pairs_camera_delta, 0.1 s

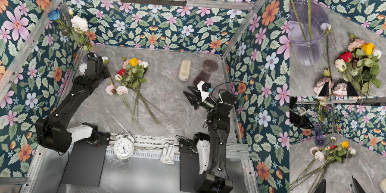R 217 -29 772, -73 -55 40, 68 -65 35, 35. L -240 -151 890, -1 -40 92, 94 -32 -13, 26. Camera 946, 1 -46 -89

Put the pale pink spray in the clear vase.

R: position x=+0 y=+0 z=+0 rotation rx=-0.1 ry=-0.1 rz=-0.1 grip=-1 | L: position x=+8 y=+33 z=-2 rotation rx=-7.7 ry=-2.7 rz=-3.6 grip=-1
